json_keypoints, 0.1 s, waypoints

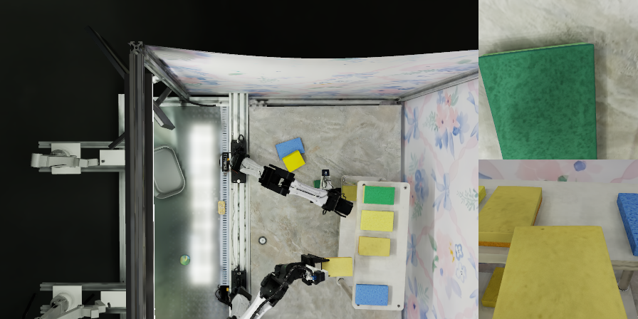R 329 -82 405, 97 3 -25, 3 -100 1, 55. L 387 164 75, 13 6 -99, 99 2 13, 88. Camera 5 357 2005, 0 -2 -100, 100 0 0
{"right": {"points": [213.0, -85.5, 434.3, 328.0, -44.4, 404.4, 330.4, -119.7, 405.1]}, "left": {"points": [371.9, 156.5, 194.2, 440.8, 165.0, 82.4, 333.7, 162.6, 68.4]}}

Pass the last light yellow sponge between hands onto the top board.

{"right": {"points": [332.0, -87.2, 440.2, 448.5, -65.0, 415.1, 449.9, -99.4, 414.5]}, "left": {"points": [376.0, 158.2, 186.8, 443.2, 168.2, 74.3, 336.8, 163.9, 61.5]}}
